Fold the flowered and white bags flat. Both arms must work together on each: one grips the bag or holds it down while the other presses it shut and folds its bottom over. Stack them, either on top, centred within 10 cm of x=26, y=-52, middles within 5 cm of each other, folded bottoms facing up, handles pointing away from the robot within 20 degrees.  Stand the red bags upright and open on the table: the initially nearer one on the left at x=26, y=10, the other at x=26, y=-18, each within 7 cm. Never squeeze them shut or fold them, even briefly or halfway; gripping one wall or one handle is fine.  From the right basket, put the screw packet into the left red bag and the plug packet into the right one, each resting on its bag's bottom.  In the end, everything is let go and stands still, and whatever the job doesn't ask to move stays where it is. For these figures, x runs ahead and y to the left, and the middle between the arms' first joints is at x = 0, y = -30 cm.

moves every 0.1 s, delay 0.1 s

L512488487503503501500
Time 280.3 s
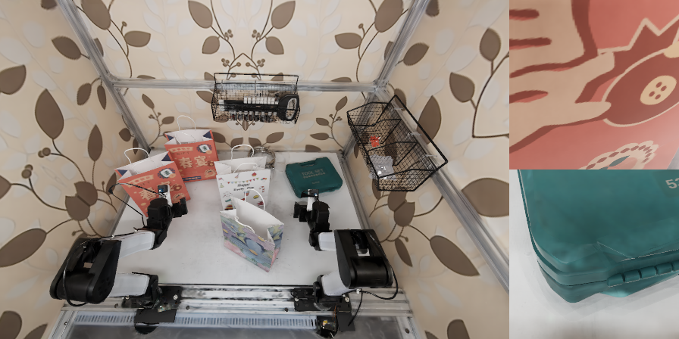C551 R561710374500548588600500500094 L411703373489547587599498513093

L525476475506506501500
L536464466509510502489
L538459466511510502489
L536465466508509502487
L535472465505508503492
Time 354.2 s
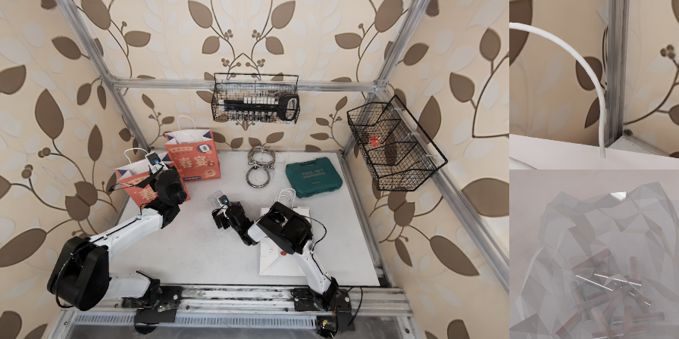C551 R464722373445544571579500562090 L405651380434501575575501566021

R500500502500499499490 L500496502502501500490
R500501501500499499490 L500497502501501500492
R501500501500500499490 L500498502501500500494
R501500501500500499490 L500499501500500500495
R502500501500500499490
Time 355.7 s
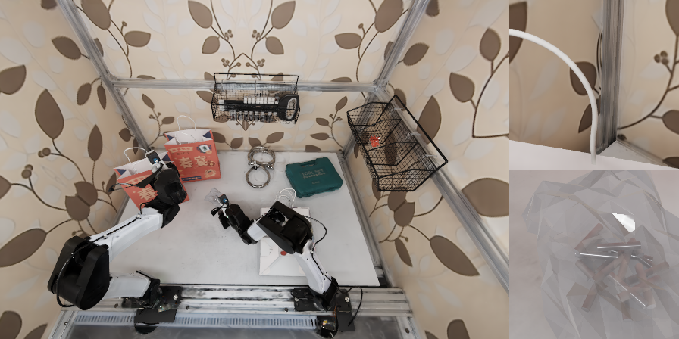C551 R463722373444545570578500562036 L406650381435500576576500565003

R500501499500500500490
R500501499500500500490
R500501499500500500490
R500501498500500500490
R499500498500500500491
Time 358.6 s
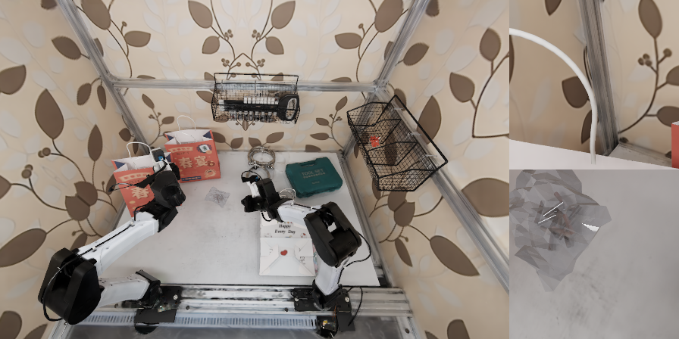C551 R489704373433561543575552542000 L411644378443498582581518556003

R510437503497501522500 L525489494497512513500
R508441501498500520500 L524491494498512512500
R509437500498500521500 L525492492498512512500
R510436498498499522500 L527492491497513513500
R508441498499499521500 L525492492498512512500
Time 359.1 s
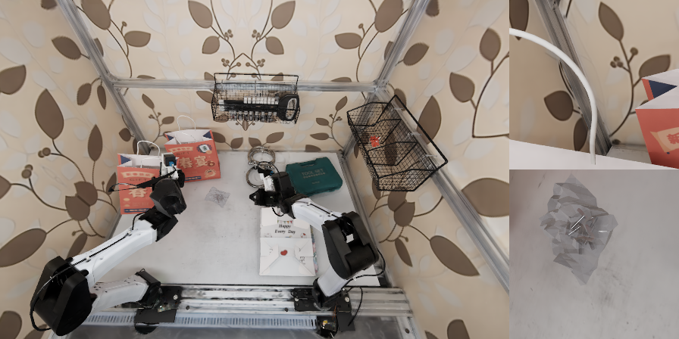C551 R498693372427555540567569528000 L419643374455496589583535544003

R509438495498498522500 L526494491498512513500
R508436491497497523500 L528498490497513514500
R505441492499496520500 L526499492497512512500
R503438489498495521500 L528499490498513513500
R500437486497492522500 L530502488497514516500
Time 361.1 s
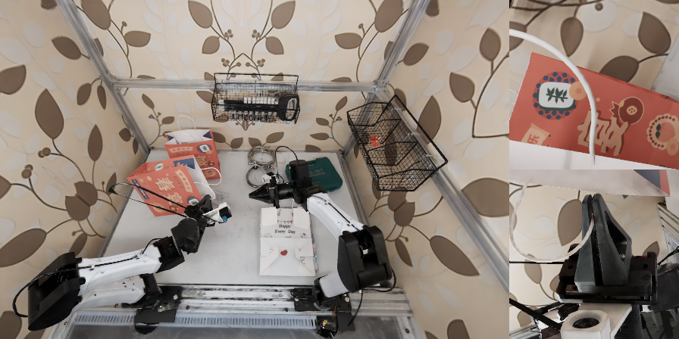C551 R497660351401513491516593468000 L459668356515509598536592486003

R494477496509493508500 L517505496499507505500
R495480497511494507500 L517505496499507505500
R495480497512495506500 L517505496499506504500
R495480498512495506500 L515503497499505504500
R495481499512496506500 L515502497499505503500
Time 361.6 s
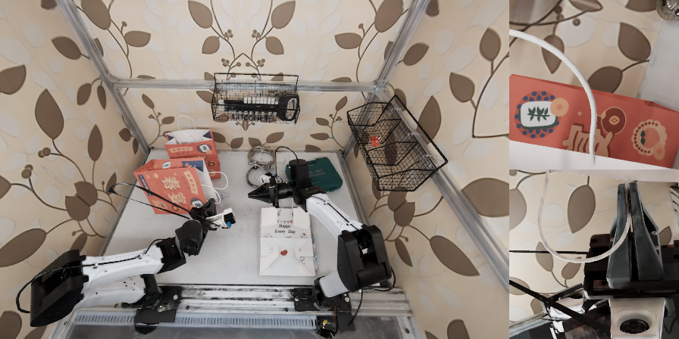C551 R496658350401510487514593465000 L462671354520513597527595481003

R496482501512497505500 L515500498499505503500
R497486502510499504500 L514498498500505501500
R499491503507500503500 L513495499501504500500
R499496502505500502500 L511492500502503498500
L510491501502502497500
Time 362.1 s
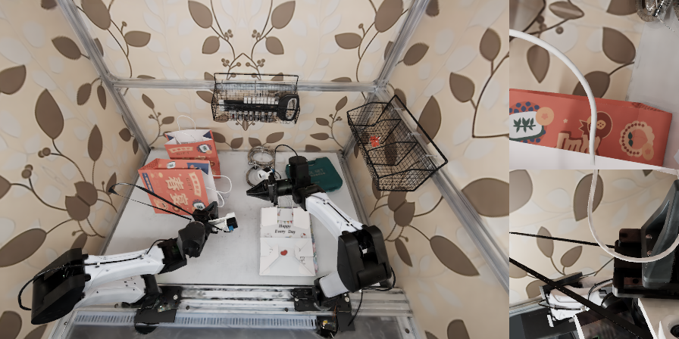C551 R495654350401507485510596475000 L464674353523517596520595478003

L509490501502502497500
R500502500 L509490501502502497500
R500502500 L509490501502502496500
R500503500 L508490501502502496500
R500502500 L505491501502501497500
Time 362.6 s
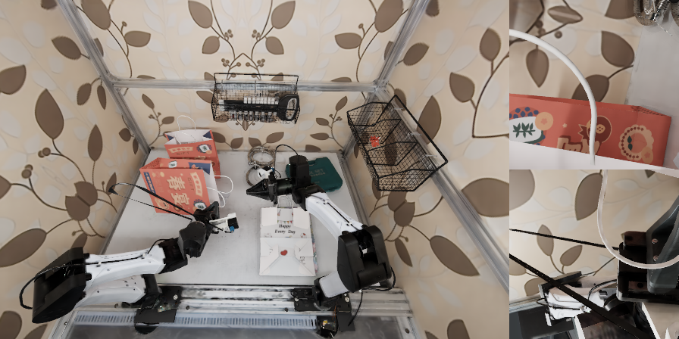C551 R495653350401506485510597477000 L465674353524517596519596478003

R500502500 L503493501502500497500
R500502500 L502495501
R500503500 L500498500
R500502500
R500502500
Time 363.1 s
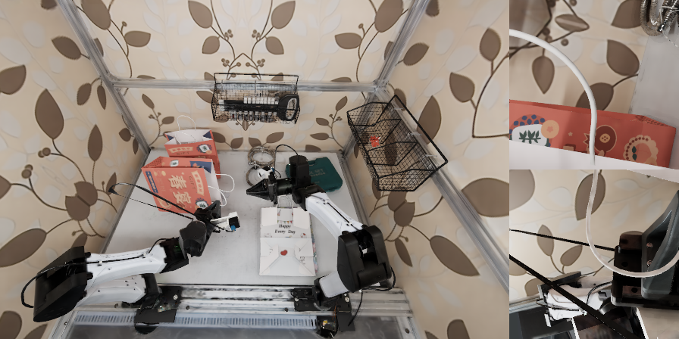C551 R495653350401506485510597477000 L467672353525515596522595479003

R500502500
R500502500
R502510504506502499500
R505517508512503498500
R503524511519505497509
R502527514524506497509
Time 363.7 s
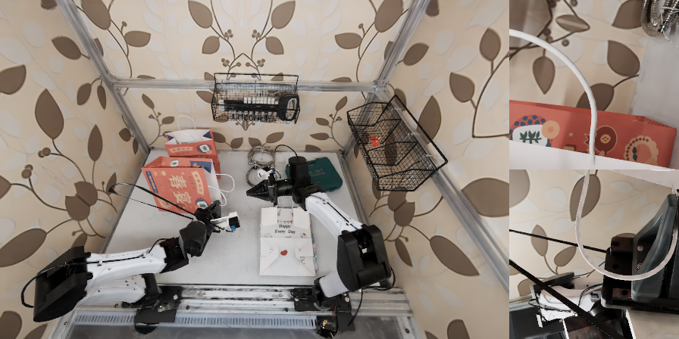C551 R495656350401508485511598481001 L467672353525515596522595479003

R501526515529506497518
R501526516530506497512
R501526518531506496517
R501524519531506495511
R501522521532505494518
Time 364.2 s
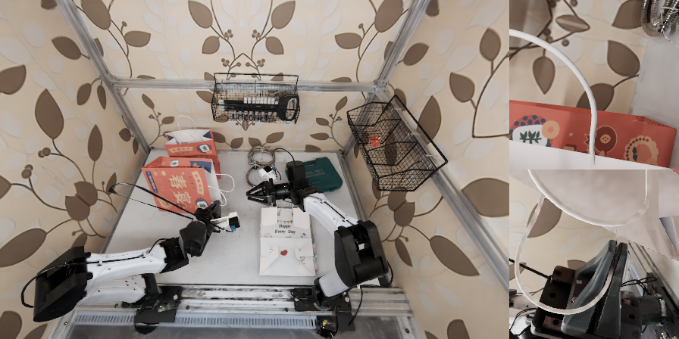C551 R495665354401516494516598509027 L467672353525515596522595479003

R501521521532505494512
R501521522532504493518
R501521522531503492512
R500520524532502491519
R499519524532501490513
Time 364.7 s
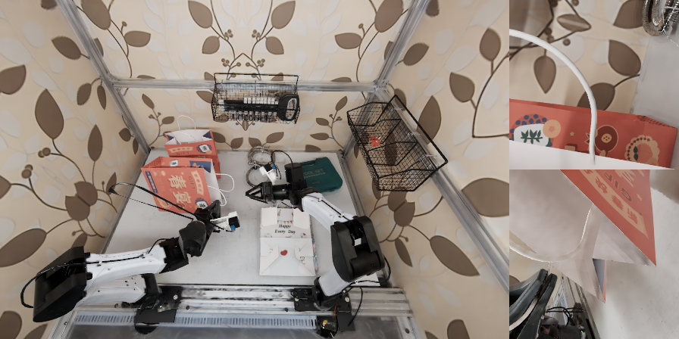C551 R495674361403526505525589538056 L467672353525515596522595479003

R496519524532500489520
R494518525532500488513
R490519525531499488518
R488521525531499488512
R483524525531498487510
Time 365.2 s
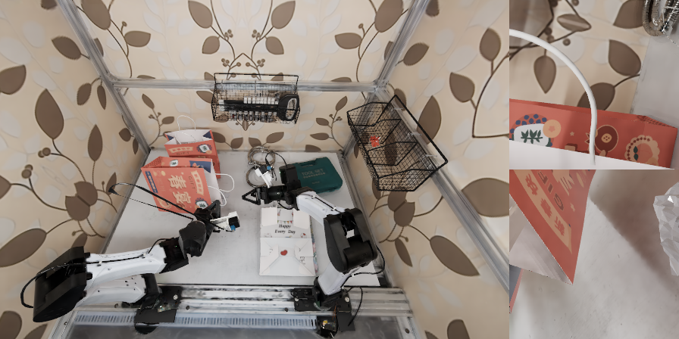C551 R493684367408537513537569563087 L467672353525515596522595480003

R481525525532498487500
R477526525532498488500
R476526525532498489500
R483516522526499492500
R484514521525499493500
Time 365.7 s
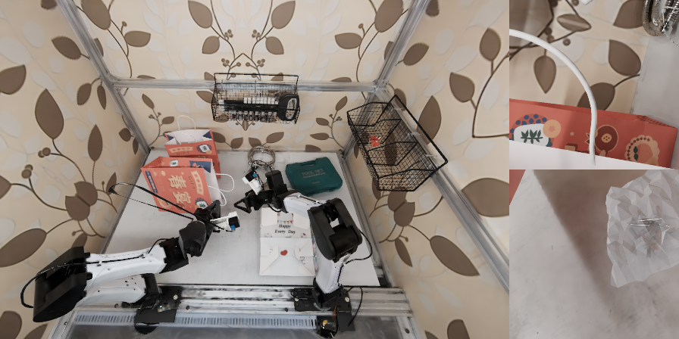C551 R485699370415549520542542580093 L467672353525515596522595480003

R486510521524500495500
R485512519522500495500
R488510516518500496500
R491507515516500497500
R492505514515500498500
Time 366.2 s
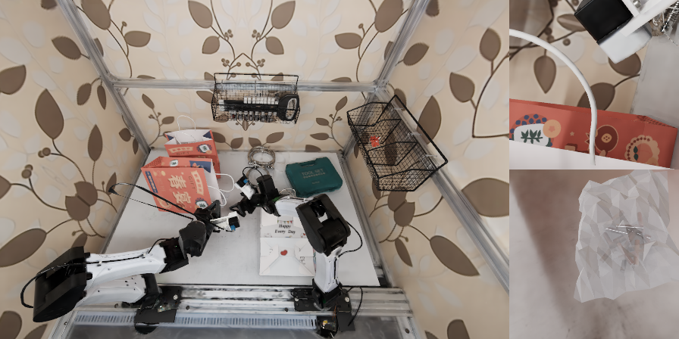C551 R480706374419551527543521588093 L467672353525515596522595480003

R493505513514500498500
R493505511513500498500
R494504510512500498500
R495504510511501498500
R495505509510501498500
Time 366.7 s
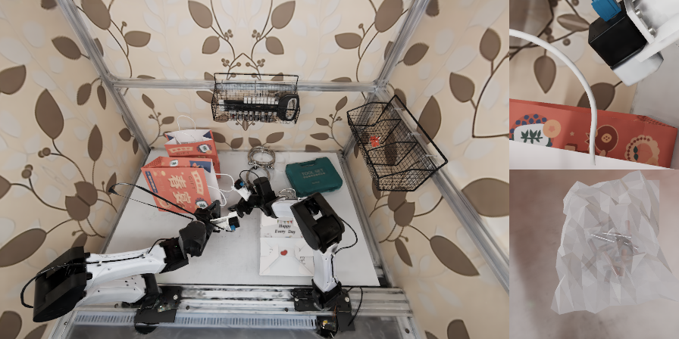C551 R478709376420551532542510590093 L467672353525515596522595479003

R496505508509501499500
R498503507507500499500
R499501506506500500500
R500499506505501500500
R500499505504501500500
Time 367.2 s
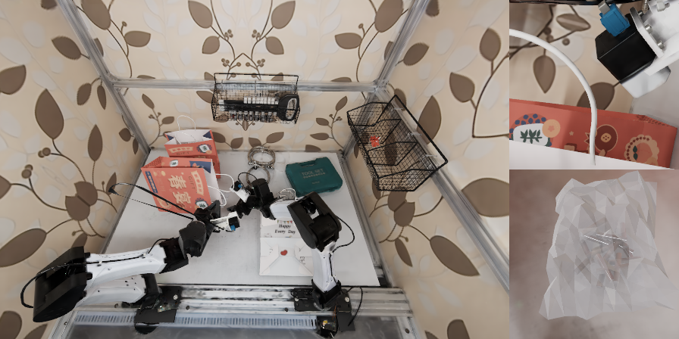C551 R477711377421550535542504591093 L467672353525515596522595479003

R500500504503501500500
R500500504
R500500503
R500501502
hold
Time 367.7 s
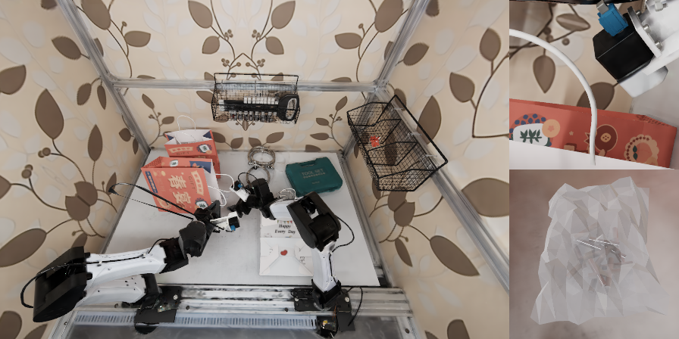C551 R477711378421550537543501590093 L467672353525515596522595479003

hold
hold
hold
R492504504
R484508508
R476510512
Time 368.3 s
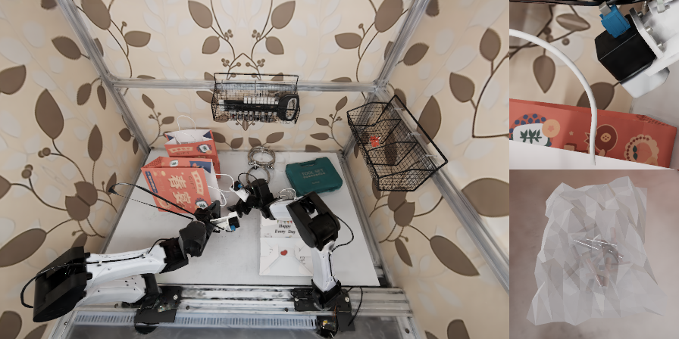C551 R476712378422550537543501590093 L467672353525515596522595479003

R471505515
R472501517
R474500517
R481499514
R486501511
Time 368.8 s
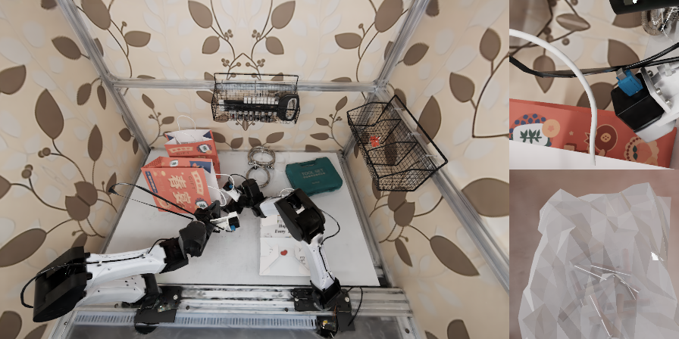C551 R467718383422551536542500591093 L467672353525515596522595479003

R489502509
R489501509
R490501508
R491499507
R492499507
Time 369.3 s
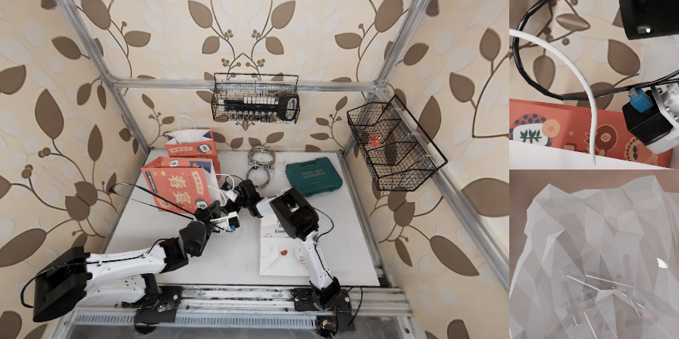C551 R464722384422551536542500591093 L467672353525515596522595479003

R493500505
R495503504
R497506503
R497506502
R498506502
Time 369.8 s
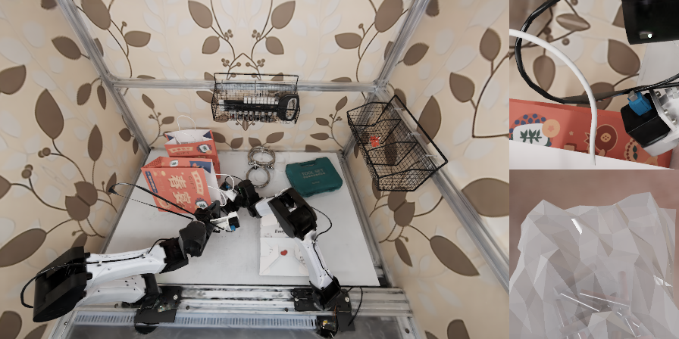C551 R463722386421548538542499591093 L467672353525515596522595479003

R499506501
R499506501
R499506500497500499500
R499506500497500499500
R500506500497500499500
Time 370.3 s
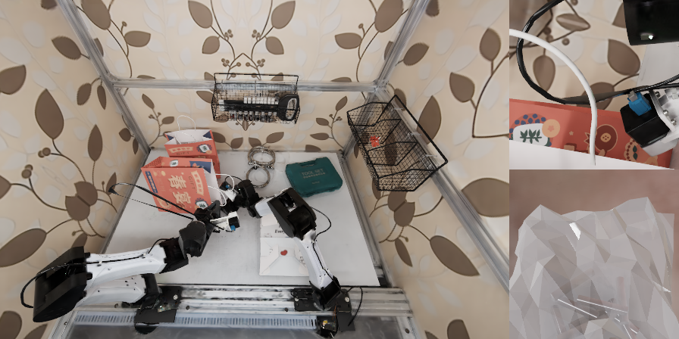C551 R462722386420547538542499591093 L467672353525515596522595479003

R501506499498500498500
R502505498
R502505498
R502505498
R502505498
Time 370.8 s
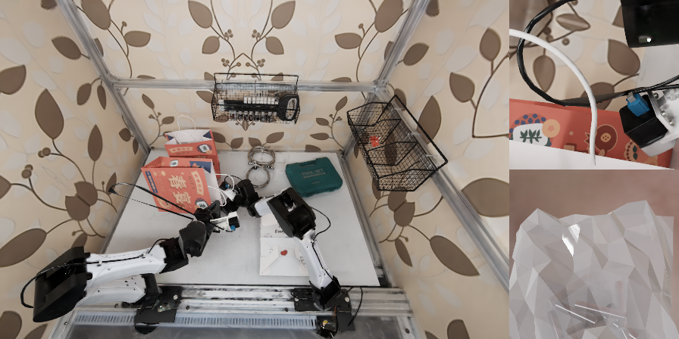C551 R462722387420548537542500591093 L467672353525515596522595479003

R502505498
R502504498
R501503499
R501503499499500499495
R501503499499500499495
R501503499499500499490
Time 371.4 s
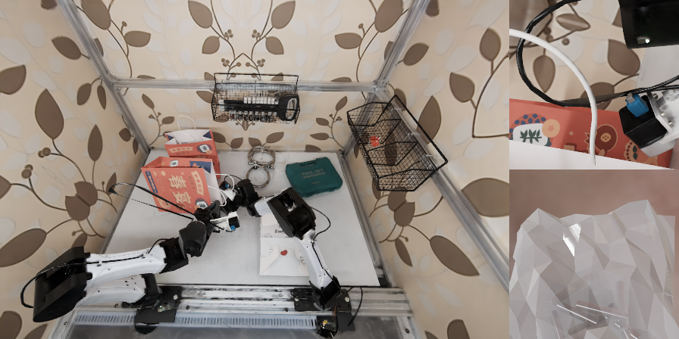C551 R462722387421548537542500591090 L467672353525515596522595479003

R501502499499500499490
R501502499499500499490
R501503499499501499490
R502502499499501499490
R502502499499501500490
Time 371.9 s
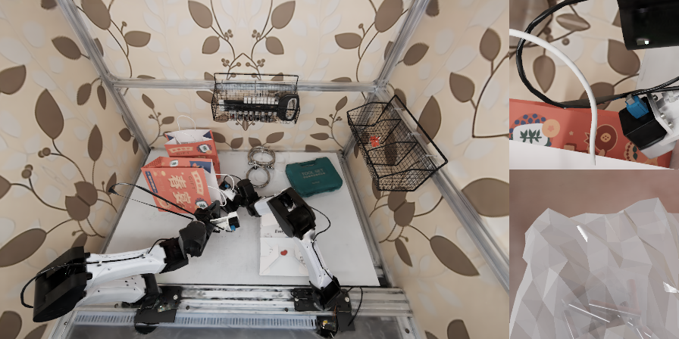C551 R461722386420548536542500591077 L467672353525515596522595479003

R502502499499501500495
R502502499499501500495
R502502499499501499495
R502502500499501499505
R503498499
R504493499
R505488498
R507483498
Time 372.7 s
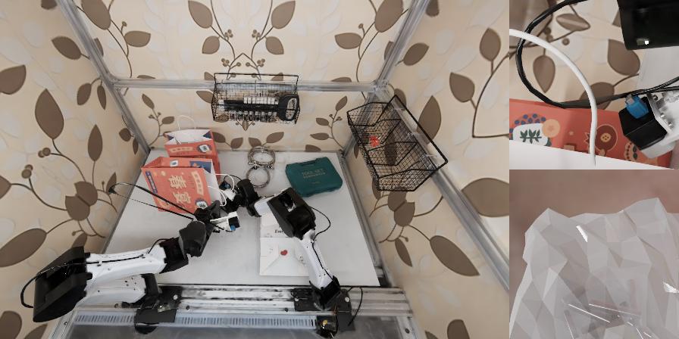C551 R462722386421549537542500591077 L467672353525515596522595479003

R507479498
R506475499
R504476501
R502478503502499503500
R500479505503499504500
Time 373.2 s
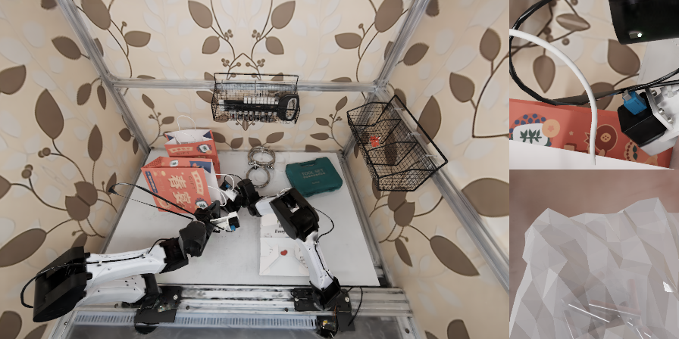C551 R464721384423553536543502590077 L467672353525515596522595479003

R499478505503499504500
R499478505504499504500
R499478505504499504500
R498479504504499504500
R497480504504499504500
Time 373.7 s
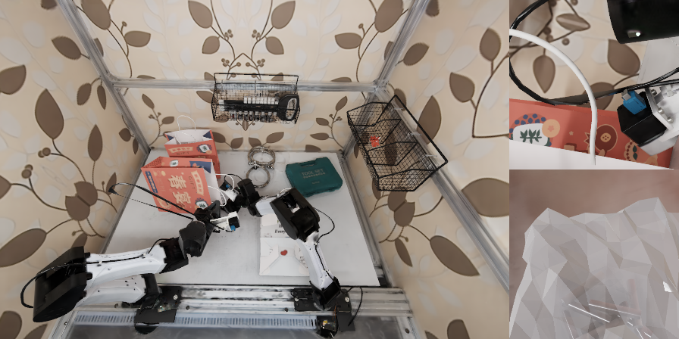C551 R464721384423554535543503590077 L467672353525515596522595479003

R496480506504499504500
R495481506505499505500
R494482506505499505500
R493484505505499505500
R494487504504499504500
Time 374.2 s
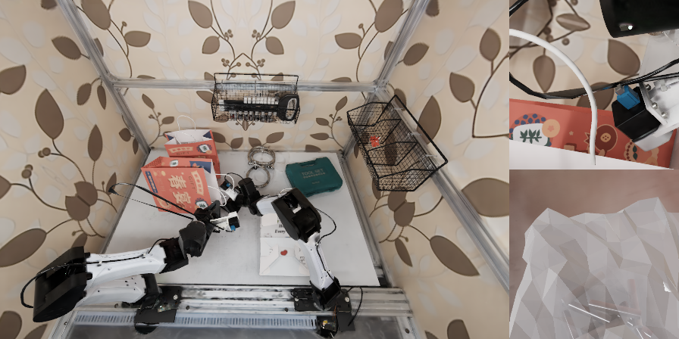C551 R465719384423553535543503590077 L467672353525515596522595479003

R495490503503499503500
R496493502
R497495502
R498497502
R499497502
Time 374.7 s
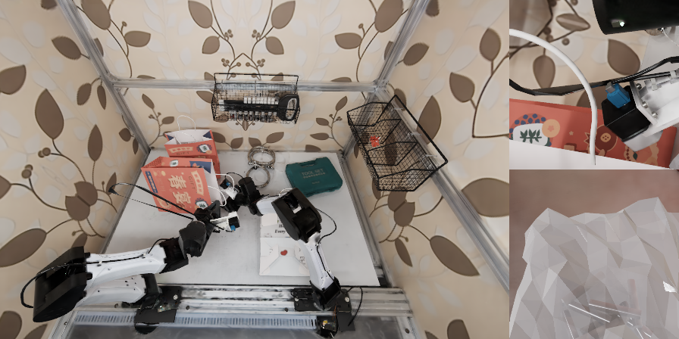C551 R464717384421550536542501591077 L467672353525515596522595479003

R499498501
hold
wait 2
R512490496492501502500
R524479492485502505500
R531473487478503508500
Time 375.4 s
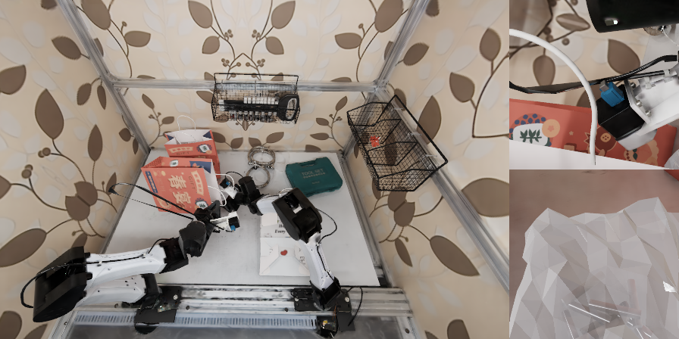C551 R464714385420549535542503591077 L467672353525515596522595479003

R534476483473503509500
R532486477469503508500
R530495472465502507500
R531497470464503507500
R532493471464503508500
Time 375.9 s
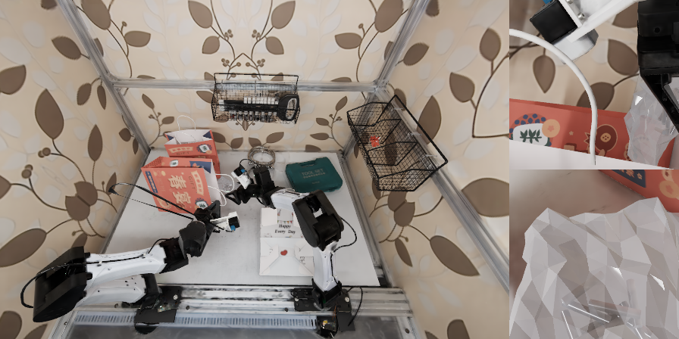C551 R476698383415543529544529585077 L467672353525515596522595479003

R533490472465504509500
R533488472466505510500
R533487471466505510500
R534486470466505511500
R533484471466505511500
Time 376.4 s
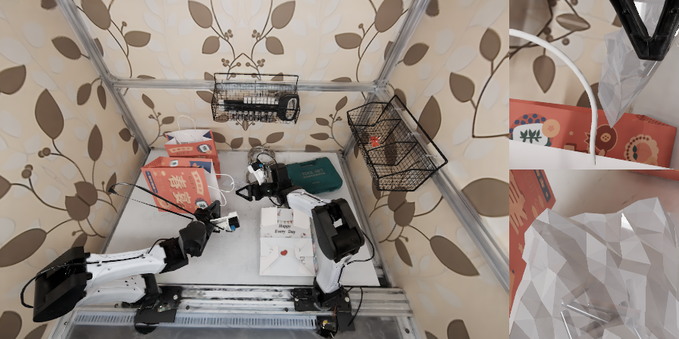C551 R489686376410537523542560568077 L467672353525515596522595479003

R533484470466505511500
R530484469465504511500
R528484468465503511500
R523485468464502511500
R519486468463501511500
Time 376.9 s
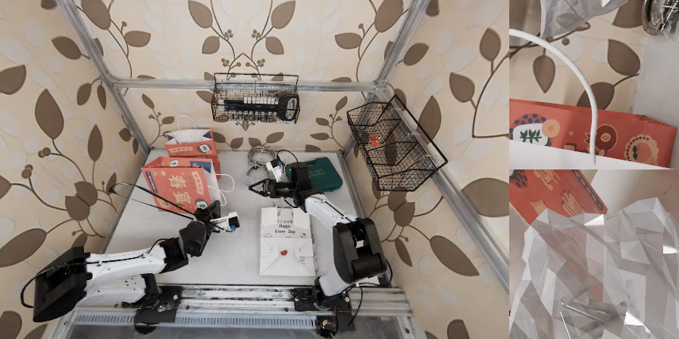C551 R501672368406527522534583544077 L467672353525515596522595479003

R512488468462499510500
R507489468461498509500
R501490469461497507500
R497491471461496506500
R492491473461495504500
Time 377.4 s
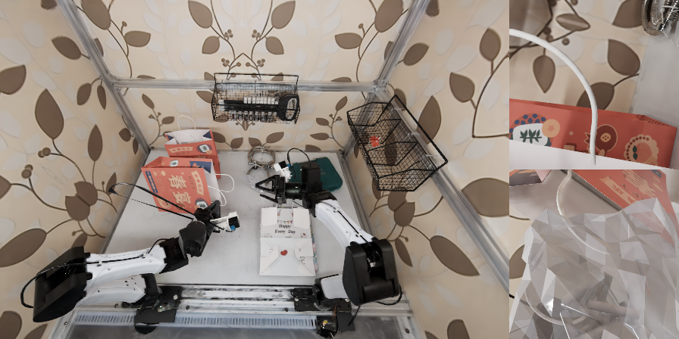C551 R505660358403519514521597515077 L467672353525515596522595479003

R489490476461495504500
R483487477463494503500
R479486477464493502500
R476484479465492501500
R473484482465493500500
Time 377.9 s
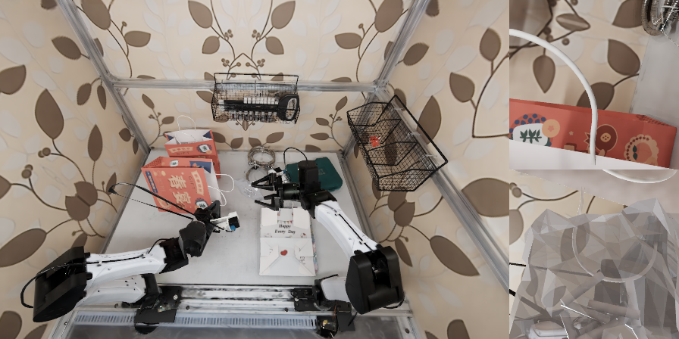C551 R500653350401514502514597479077 L467672353525515596522595479003

R481492488472495500500
R489501495480497499500
R495507501487499498500
R496509502491499498500
R496510503493499498500
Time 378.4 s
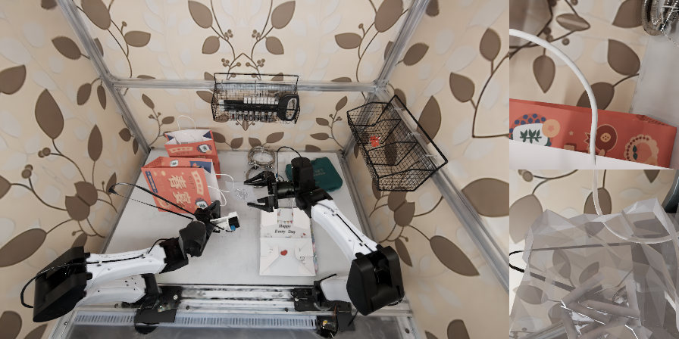C551 R495648345401512494513591460077 L467672353525515596522595479003

R496510503494499498500
R497510502495499498500
R497508501497500499500
R498504499
R499503499
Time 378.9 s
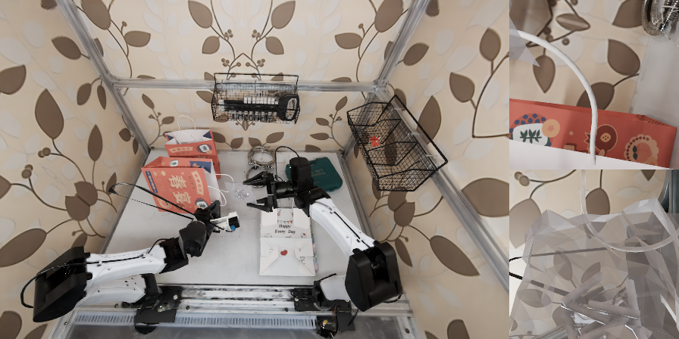C551 R494649346401512493514588455077 L467672353525515596522595479003

R500503500
R501503501
R501503501
R501503501
R501503500
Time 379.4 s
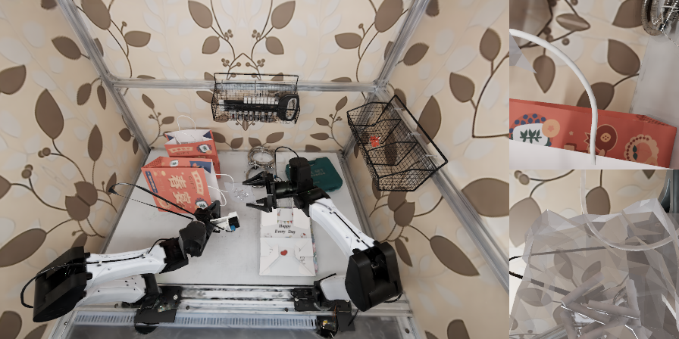C551 R493649346401512492514588455077 L467672353525515596522595479003

R501502501
hold
hold
hold
R491504505500499501500
R482509510499497501500
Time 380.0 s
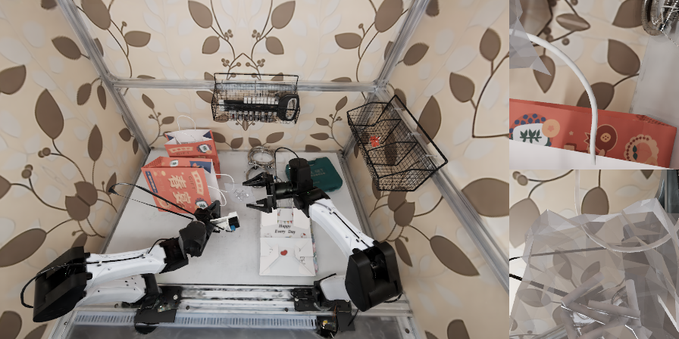C551 R493650346401512492514588455077 L467672353525515596522595479003

R474514514498495502500
R470515515498495502500
R469508516500495504500
R468500517503494505500
R467497519504494506500
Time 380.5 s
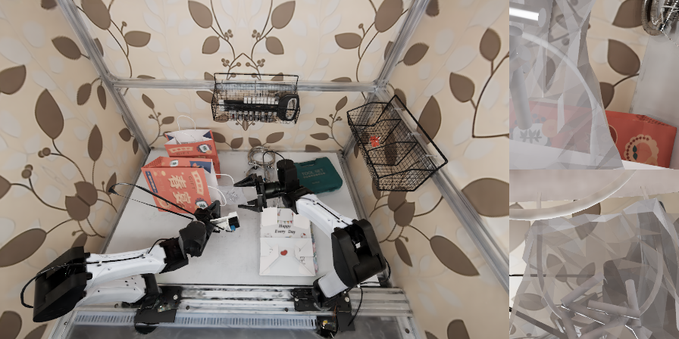C551 R484659351402511486516586451077 L467672353525515596522595479003

R466497518503494506500
R466500515502493506500
R466501514501492505500
R471500513501493505500
R475498511501493505500
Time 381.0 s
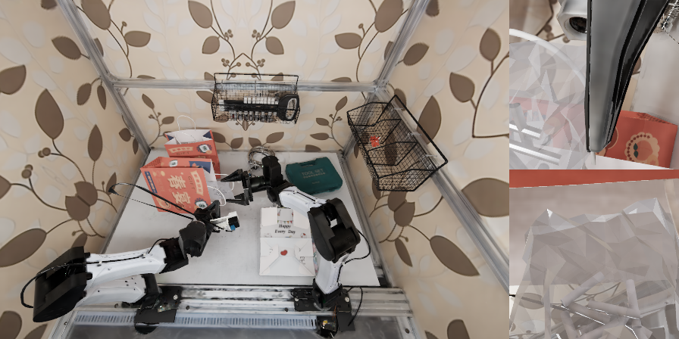C551 R472663359402506479516587452077 L466672353524515596522595480003

R480497507501494504500
R481497506501494504500
R482498505501495503500
R482499505501495503500
R487499503500496502500
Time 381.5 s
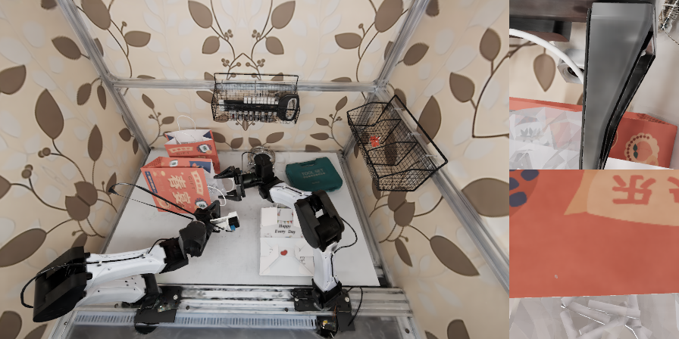C551 R465665363403503474515587454077 L466672353525515596522595479003

R492498501500497501500
R496497501500498501514
R496497501500499500508
R496497501
R496499501
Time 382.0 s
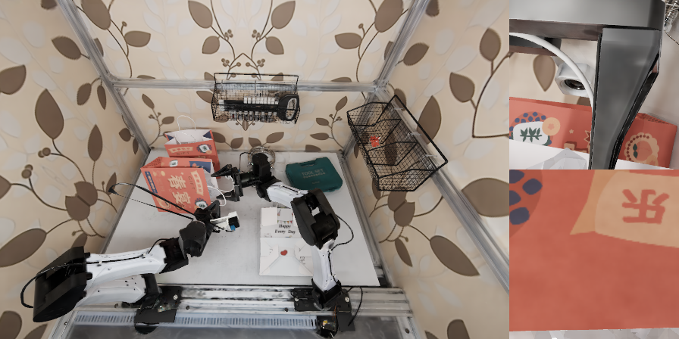C551 R463665363404502472515588454087 L466672353525515596522595479003

R496501501
R497504500
R497504500
R498503499
R498503500
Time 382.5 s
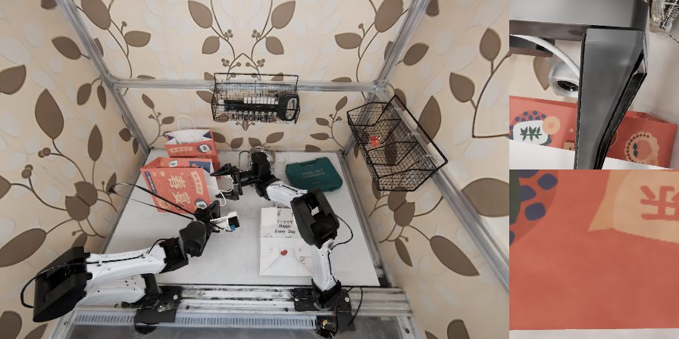C551 R463664364404501471515588455085 L466672353524515596522595479003

R505500497500501499500
R511497494501503499500
R517494491501504499500 L502499500
R522490489502505499500 L502498500
R532478487504507499500
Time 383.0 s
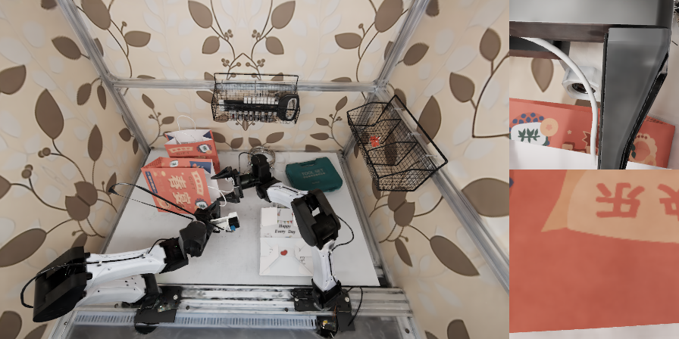C551 R464666362404503471517586452085 L467673353525516595522595479003

R540473484505508499500 L498498501
R534476487505507500500 L498499501
R533477485505506500500 L497501502
R531483487504506499500 L497501502
R532488487503507498500 L497501502
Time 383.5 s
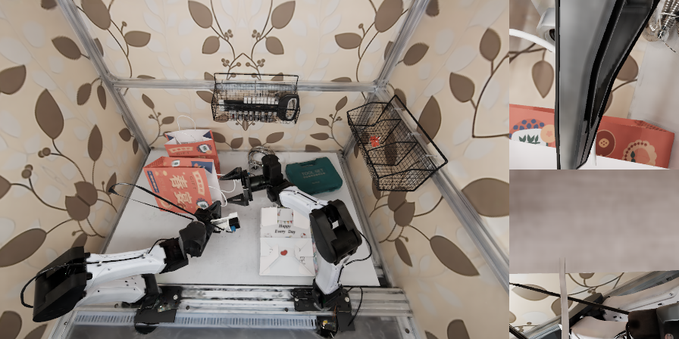C551 R473660355403506478516587453085 L468672353527515595523595479003

R526488492503505499500 L498501501
R522489493504505499500
R520492493503504499500
R521493492502505499500
R520491493503505500500
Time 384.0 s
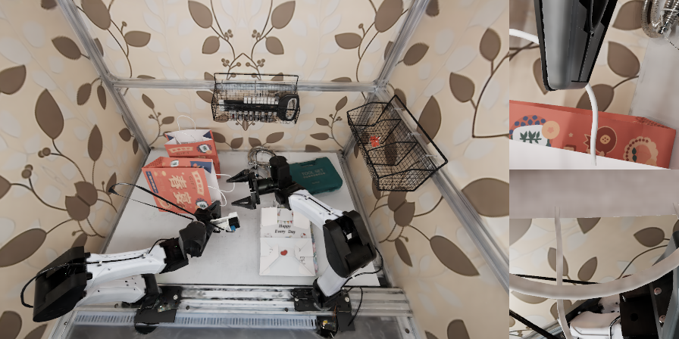C551 R480657352402509482516587453085 L467672353526515596523595479003

R518491494503504500500
R516491495503504500500
R516492495503504500500
R517493494503504500500
R515493494503503501500
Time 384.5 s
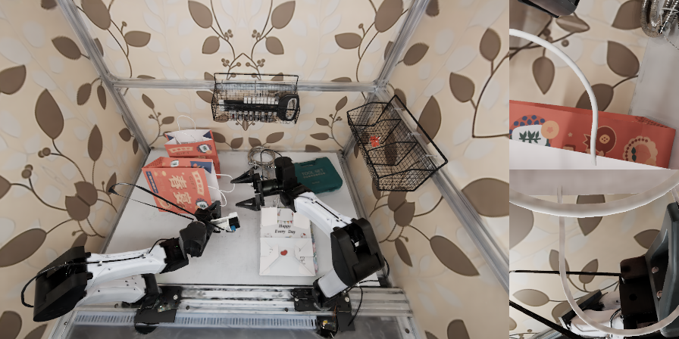C551 R484655350402510485516586452085 L467672353525515596522595479003

R513494496503503501500
R510495497503502501500
R509495498503502501500
R509494498503502501500
R509494498504502501500
